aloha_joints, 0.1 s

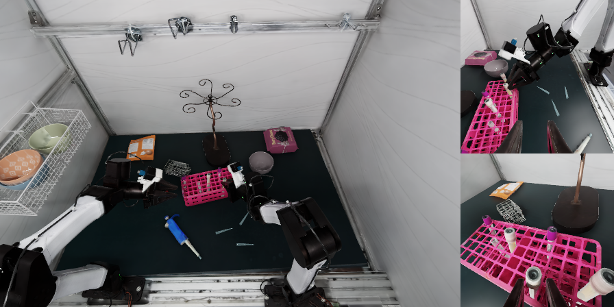R joints 25 99 40 34 -20 5, 381 -60 98, 62 67 -40, 65 -73 -21, 25. L joints -8 71 46 -18 67 41, 259 114 220, 16 -95 -26, -99 -16 0, 29. Camera -112 -110 876, 64 5 -77, 6 -100 -1
[-0.139, 1.236, 0.801, -0.323, 1.161, 0.721, 0.32, 0.440, 1.722, 0.693, 0.601, -0.347, 0.087, 0.28]

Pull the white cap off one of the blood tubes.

[-0.139, 1.236, 0.801, -0.323, 1.161, 0.721, 0.31, 0.453, 1.749, 0.720, 0.623, -0.331, 0.102, 0.28]
